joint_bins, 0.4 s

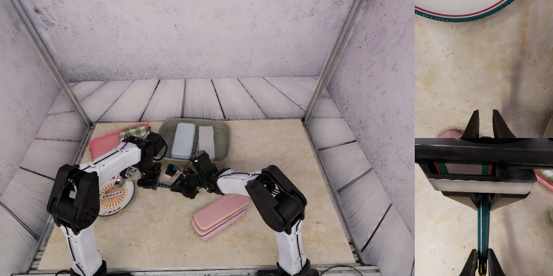R joints 41 114 65 4 -35 -27, 315 81 86, 11 81 -57, 99 -14 -1, 10. L joints -23 111 84 -64 2 -105, 327 158 80, -3 -4 -100, 99 -15 -2, 14. Camera -120 -50 890, 65 0 -76, -2 -100 -1

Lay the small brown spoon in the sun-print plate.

128 128 128 127 128 127 97 128 127 127 128 128 129 0
